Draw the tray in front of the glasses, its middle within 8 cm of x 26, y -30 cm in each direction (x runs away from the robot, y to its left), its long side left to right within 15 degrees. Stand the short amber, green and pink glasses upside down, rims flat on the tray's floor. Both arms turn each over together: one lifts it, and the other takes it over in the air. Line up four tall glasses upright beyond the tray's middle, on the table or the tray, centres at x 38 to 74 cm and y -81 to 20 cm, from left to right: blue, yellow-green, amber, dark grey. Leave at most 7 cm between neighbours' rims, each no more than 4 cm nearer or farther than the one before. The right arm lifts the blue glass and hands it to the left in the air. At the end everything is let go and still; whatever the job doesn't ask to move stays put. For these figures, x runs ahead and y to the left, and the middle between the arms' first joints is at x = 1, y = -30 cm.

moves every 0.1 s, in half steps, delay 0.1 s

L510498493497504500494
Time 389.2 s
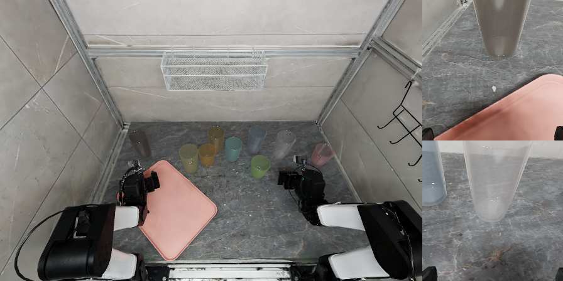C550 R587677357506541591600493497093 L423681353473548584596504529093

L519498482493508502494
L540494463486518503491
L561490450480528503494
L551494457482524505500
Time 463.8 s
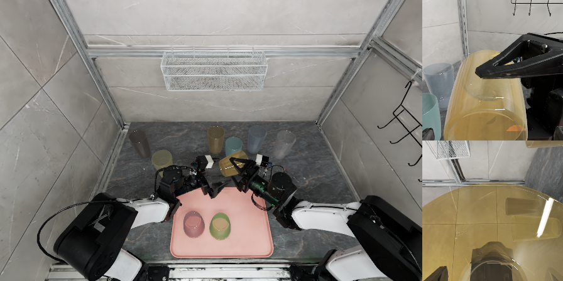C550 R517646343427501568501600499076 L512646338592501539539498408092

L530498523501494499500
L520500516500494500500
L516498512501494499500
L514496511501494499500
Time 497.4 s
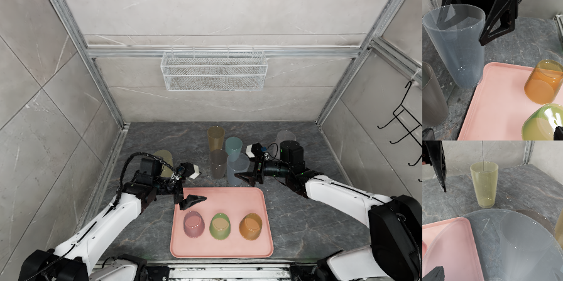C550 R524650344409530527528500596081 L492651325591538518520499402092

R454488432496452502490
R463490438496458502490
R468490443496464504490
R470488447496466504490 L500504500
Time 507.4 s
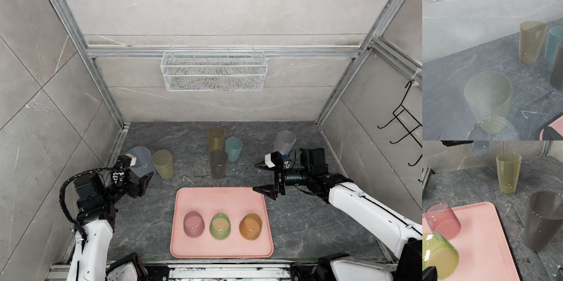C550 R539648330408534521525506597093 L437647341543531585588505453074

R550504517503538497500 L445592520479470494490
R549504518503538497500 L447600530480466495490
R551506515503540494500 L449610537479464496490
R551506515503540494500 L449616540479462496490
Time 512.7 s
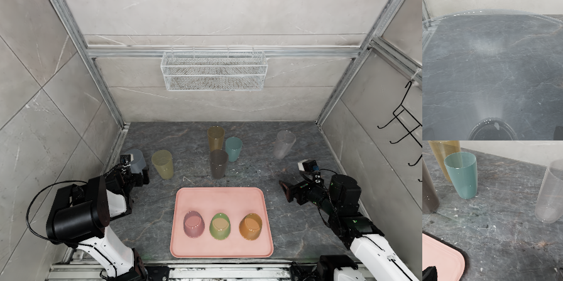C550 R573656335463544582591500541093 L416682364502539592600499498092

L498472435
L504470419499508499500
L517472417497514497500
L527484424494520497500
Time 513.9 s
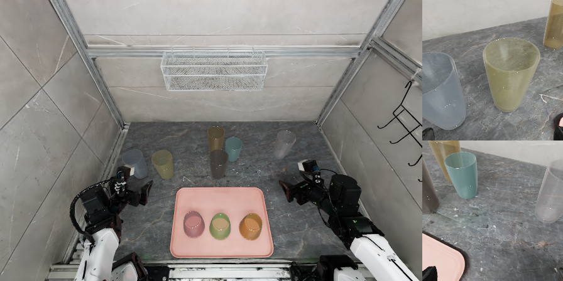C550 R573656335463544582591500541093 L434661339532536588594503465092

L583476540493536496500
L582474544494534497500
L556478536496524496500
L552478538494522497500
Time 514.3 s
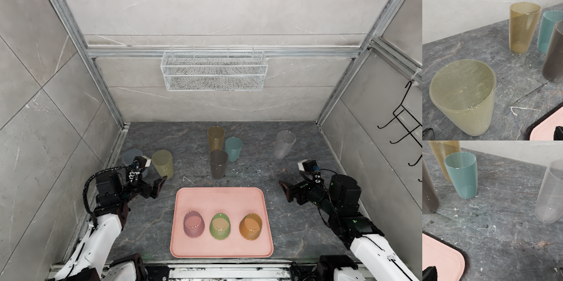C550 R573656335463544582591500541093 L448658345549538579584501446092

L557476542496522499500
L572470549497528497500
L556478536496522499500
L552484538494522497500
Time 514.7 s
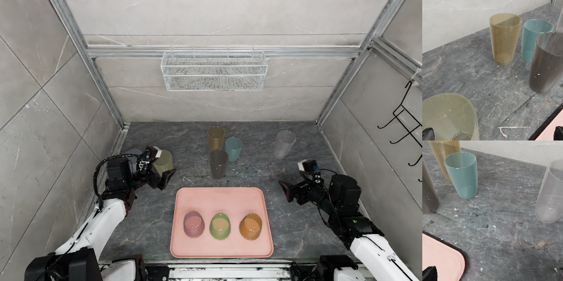C550 R573656335463544582591500541093 L457654351559537572577501436092

L559484542494526497500
L574482550494532497500
L560486532494526497500
L555500535496530499500
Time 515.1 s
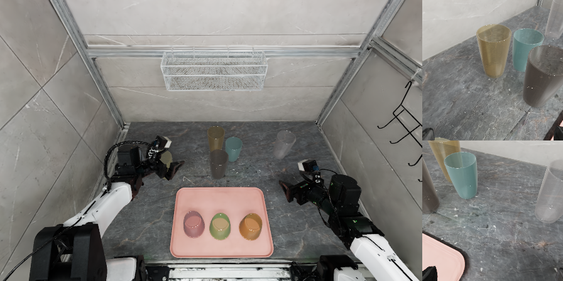C550 R573656335463544582591500541093 L465651359566537565570501429092

L554514542493534499500
L557522553493538499500
L554534553494540497500
L550540549496540499500
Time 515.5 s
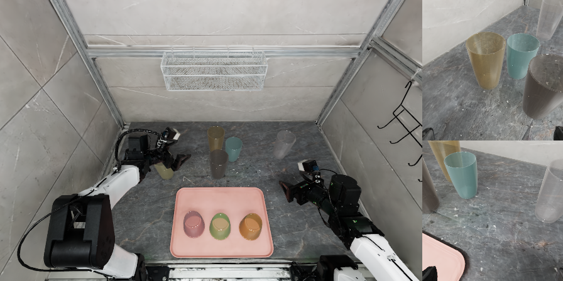C550 R573656335463544582591500541093 L472653368573538556561501420092

L544548552494540497500
L538538533494534497500
L536538531496534496500
L539540531494538495500
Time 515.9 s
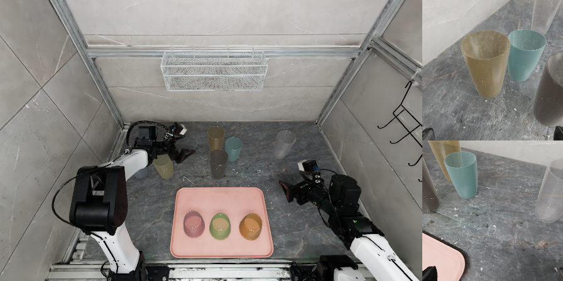C550 R573656335463544582591500541093 L476659379580539546549502413092

L543548548494542495500
L536546529490534496500
L534548516489532495500
L534540507489532495500
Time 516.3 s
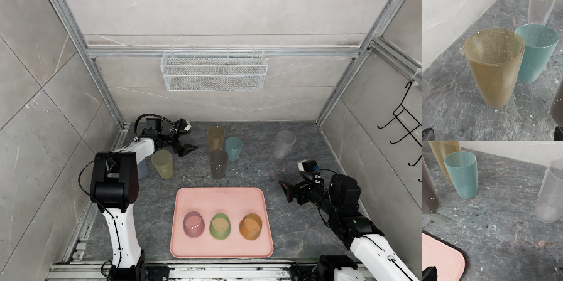C550 R573656335463544582591500541093 L480665389585539536537504407092

L534536516490532493500
L530538509487528493500
L527538495484524493500
L524530487484522493500
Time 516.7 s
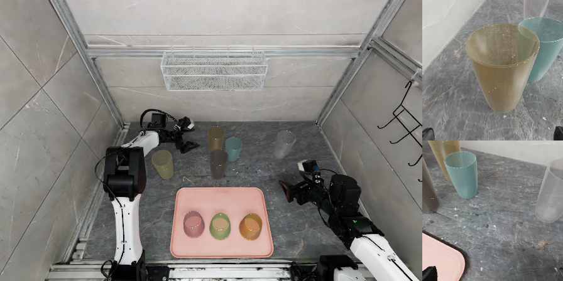C550 R573656335463544582591500541093 L483669396588539527527506404092

L522526485484520493500
L521522487484518493500
L521524487483516492500
L519526485483516492500
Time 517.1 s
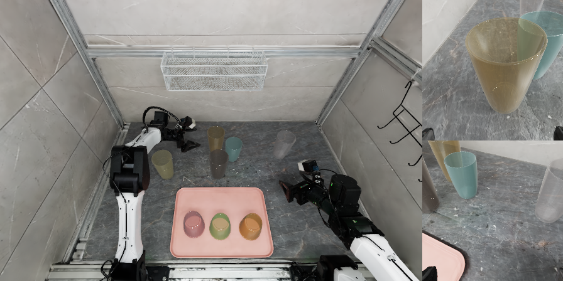C550 R573656335463544582591500541093 L484671399589540523522506403092

L519526485483516492500
L521522484483514492500
L518518478484512491500
L518514473484510491500
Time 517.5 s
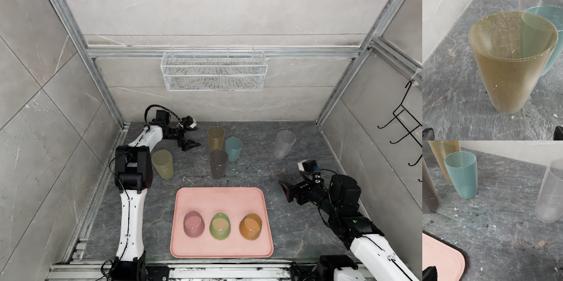C550 R573656335463544582591500541093 L485673401589541520519506402092

L516512474484510491500
L515512475484510491500
L515512475484510491500
L512512478486508492500
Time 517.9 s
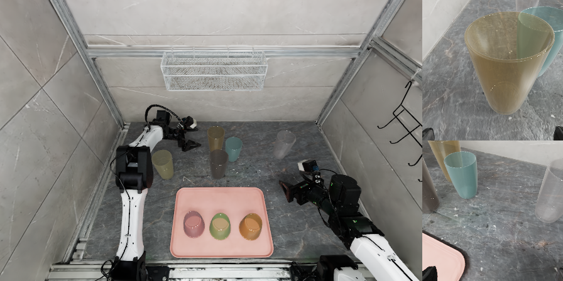C550 R573656335463544582591500541093 L485673400590540517517504402092

L509508481489504495500
L504502490493502496500
L501498496
hold
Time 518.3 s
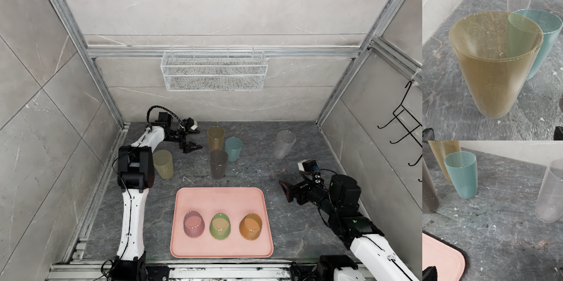C550 R573656335463544582591500541093 L487675397592538513514499401092

hold
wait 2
L524508503
L550516505
L575524507
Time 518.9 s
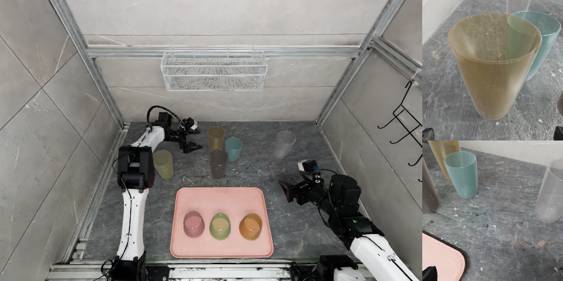C550 R573656335463544582591500541093 L488675397592537512514498401092

L589530510
L563528515502496504500
L546534521502492507500
L536536526502490507500
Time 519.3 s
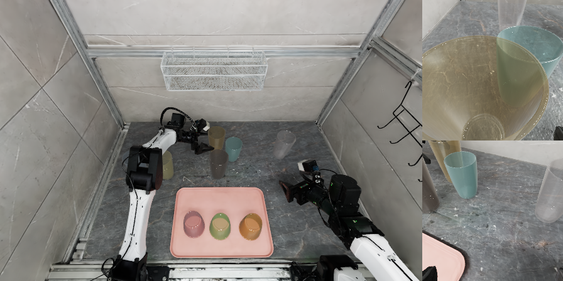C550 R573656335463544582591500541093 L503676396593536508510498401092

L532534527502490507500
L528528526502490507500
L522516523504492507500
L511502524509492505500
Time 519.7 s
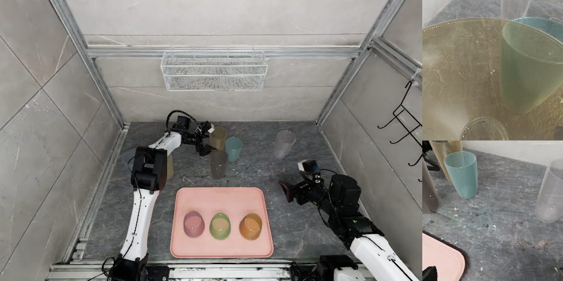C550 R573656335463544582591500541093 L507681396593537509511494401092

L501496525510492504500
L497498524510492504500
L496498521509494505500
L495500520509494505500
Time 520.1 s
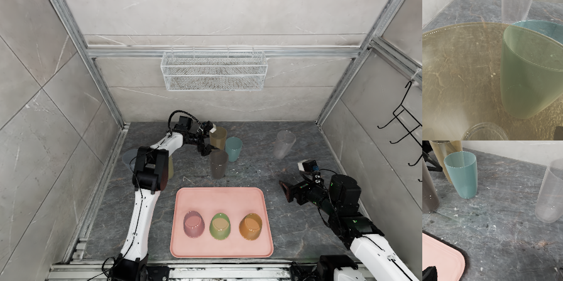C550 R573656335463544582591500541093 L508681397593537509512495401092

L496500519507494504460
L496502513506496503460
L499502507503498503460
L499502504501498501460
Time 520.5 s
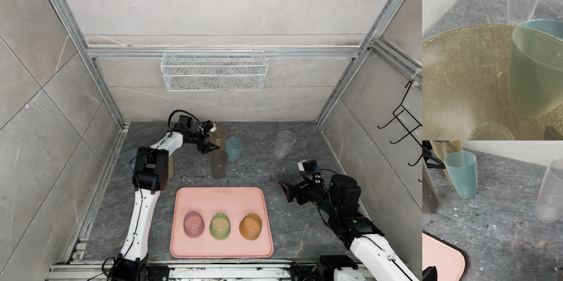C550 R573656335463544582591500541093 L508680399592538512514498401076

L499502504501498501460
hold
hold
L489490498
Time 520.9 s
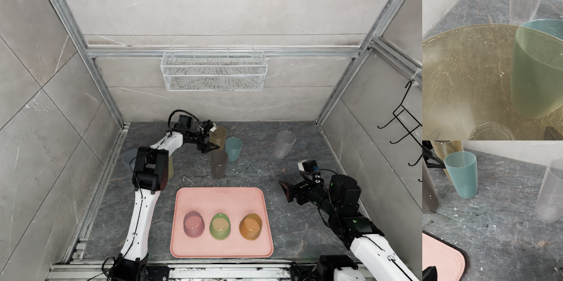C550 R573656335463544582591500541093 L508680400591538513515498401076

L477478495
L460448487500496500490
L445422476500490500490
L435394464497476500490
L436368460501464499490
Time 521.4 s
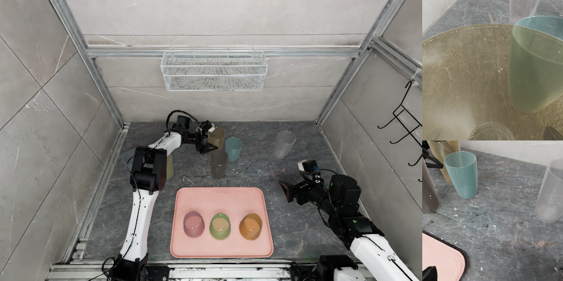C550 R573656335463544582591500541093 L504680397590540515518496402076

L451344462511456497490
L475362482517468494490
L476368488520464494490
L474380484515458495490
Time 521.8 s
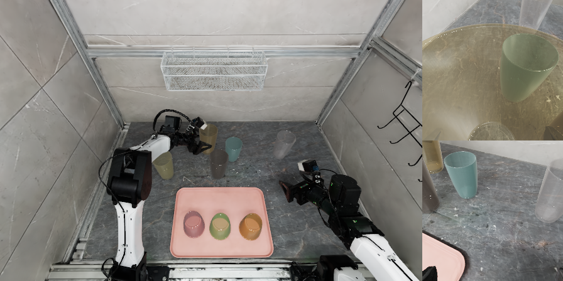C550 R573656335463544582591500541093 L496666391585542531536495407076

L465384462507450496490
L465362462511446494490
L468346464518444495490
L468366459518444495490
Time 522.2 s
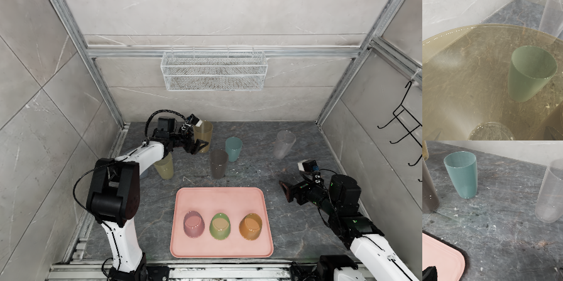C550 R573656335463544582591500541093 L490655385574544550558495418076

L463398454515442495490
L459448445510442495490
L454482441510442495490
L465484459510456495490
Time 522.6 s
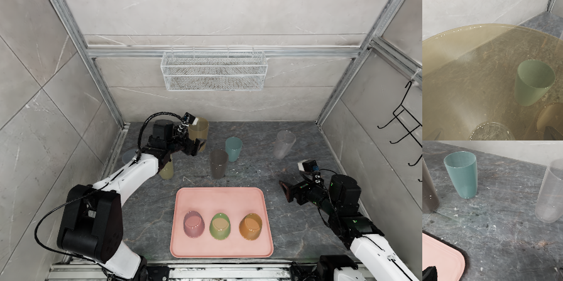C550 R573656335463544582591500541093 L486646376558544568577498436076

L465488467515454495490
L467488471521450495490
L472482474522460494490
L475492482521458492490
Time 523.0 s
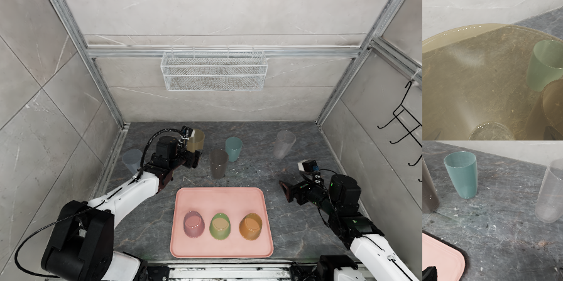C550 R573656335463544582591500541093 L482655367541548577588500453076

L474498498524452492490
L477492501524458492490
L483508501521458492490
L480522509521452492490
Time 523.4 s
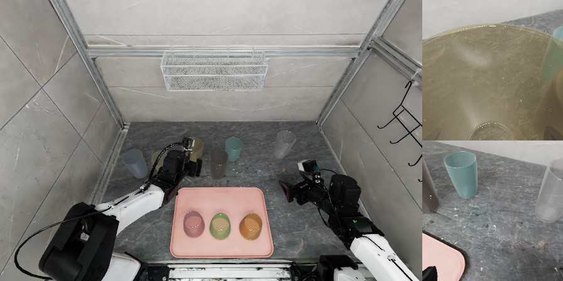C550 R573656335463544582591500541093 L480661364527547584595502469076

L482520508520458491490
L482530505518460492490
L478516509520462491490
L481508512521466489490
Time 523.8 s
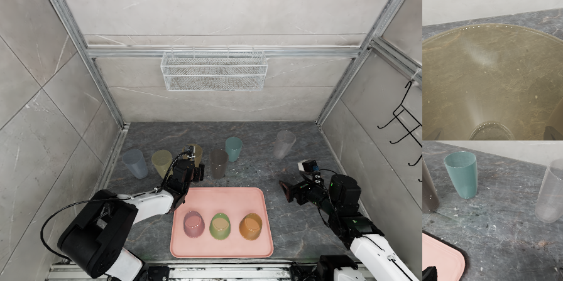C550 R573656335463544582591500541093 L479672363511547588599504485076

L486508509518474490490
L486502509517480491490
L489498509517484491490
L493494507515488492490
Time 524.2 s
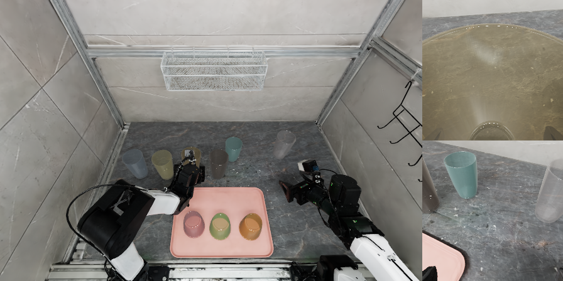C550 R573656335463544582591500541093 L477678365502544590600504496076

L494492503514492494490
L496492502514494494490
L497492500511496494490
L497496500510496495490
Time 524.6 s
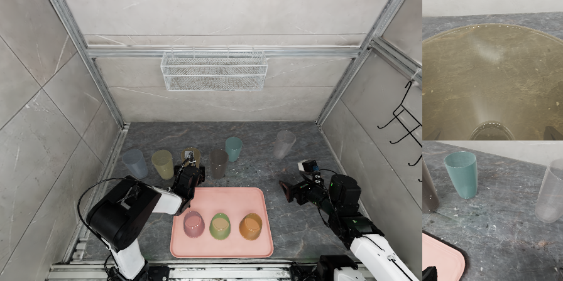C550 R573656335463544582591500541093 L477680366500542591600503499076

L496500496507496496490
L496502496506496497490
L496502493
L494502492
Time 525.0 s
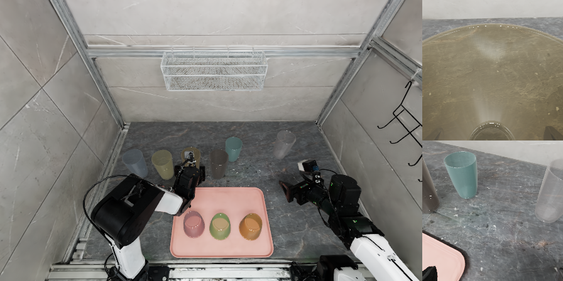C550 R573656335463544582591500541093 L477680367500540592600502500076

L495502490
L495502490
L495502490
L495502490
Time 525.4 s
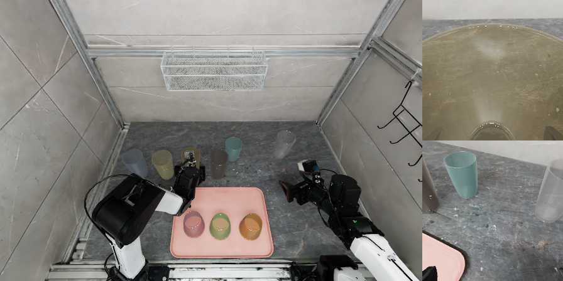C550 R573656335463544582591500541093 L477680367499539592600501500076

L494502492
L496502493
L496502496
hold
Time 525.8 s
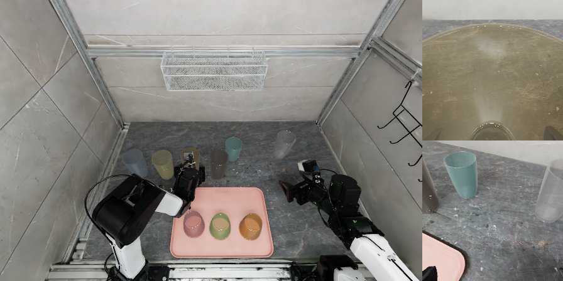C550 R573656335463544582591500541093 L477680366499538592600501501076

hold
hold
L499502499499500501518
L499502499499500501518
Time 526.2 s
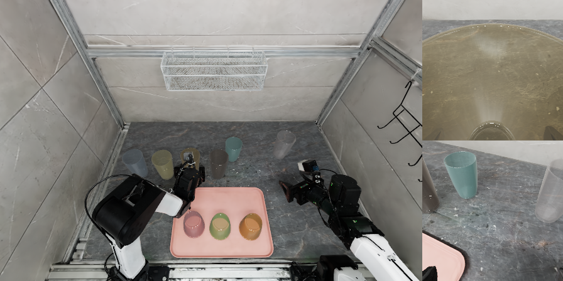C550 R573656335463544582591500541093 L477680366499538592600501501076

L499502499500500500516
hold
L501496501
L503496503
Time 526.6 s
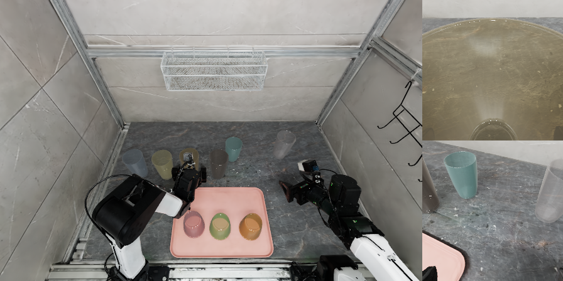C550 R573656335463544582591500541093 L476681365498539592600501501092

L503496503
L503496503
L501492496
L502488489
L502476466
L503460448
L501446432
L498446426
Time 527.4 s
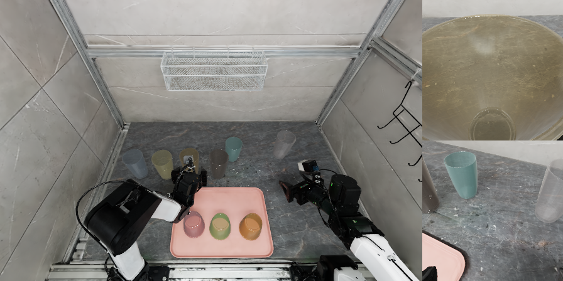C550 R573656335463544582591500541093 L477678359500538592600501499092

L494464437
L490480441496496502500
L487494447493494504500
L486498448493494504500
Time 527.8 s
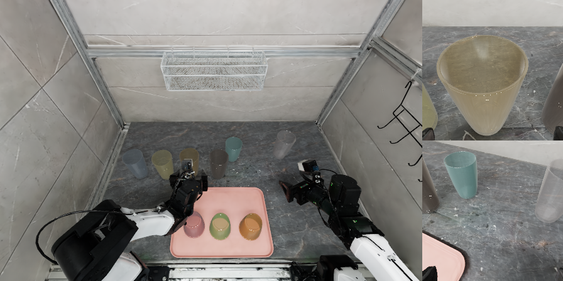C550 R573656335463544582591500541093 L478670350502536593600499498092

L489498456496494504500
L488500464496494504500
L488502472496496504500
L487502476497496503500
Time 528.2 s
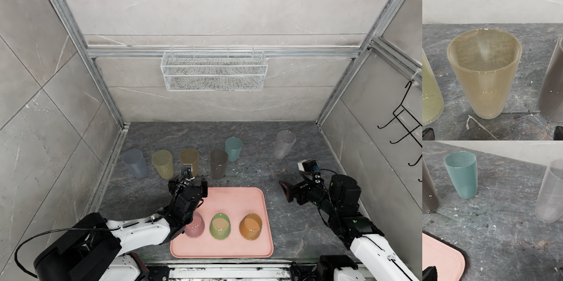C550 R573656335463544582591500541093 L478668343501537593600500499092

L488500478
L491500478
L494500478
L492500479
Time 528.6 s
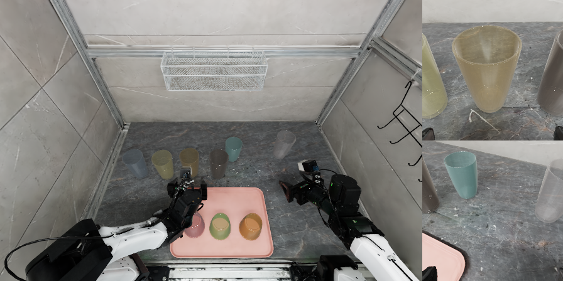C550 R573656335463544582591500541093 L478668341501537593600501499092

L491502483
L488504489
L490504493
L491506495
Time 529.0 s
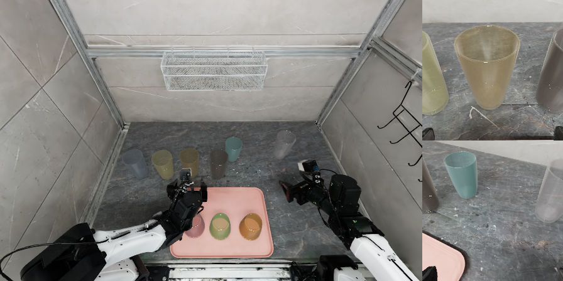C550 R573656335463544582591500541093 L478667339501537593600500499092

L493504496
L494504495
L494504495
L496502496
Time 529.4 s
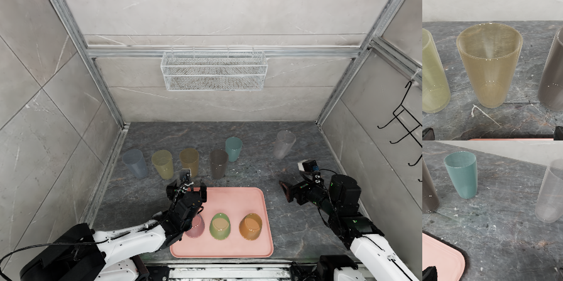C550 R573656335463544582591500541093 L477668338500537593600501500092

hold
hold
hold
hold
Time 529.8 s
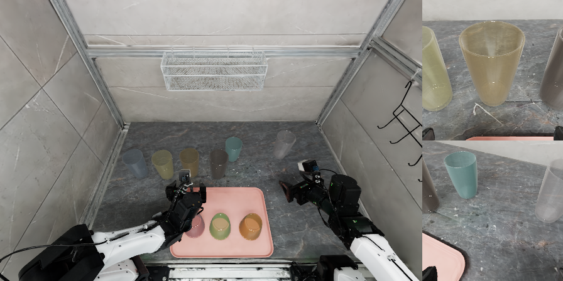C550 R573656335463544582591500541093 L477668338499538593600502501092

hold
hold
hold
hold
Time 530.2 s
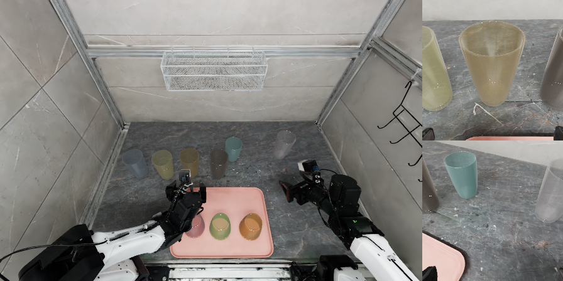C550 R573656335463544582591500541093 L476668338499538593600502501092

hold
hold
hold
hold
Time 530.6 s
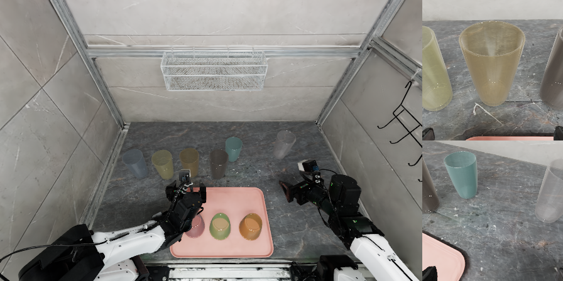C550 R573656335463544582591500541093 L476668338499538593600502501092

hold
hold
hold
hold
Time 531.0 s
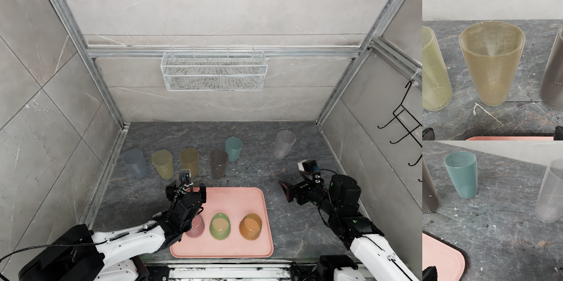C550 R573656335463544582591500541093 L476668338499538593600502501092

done
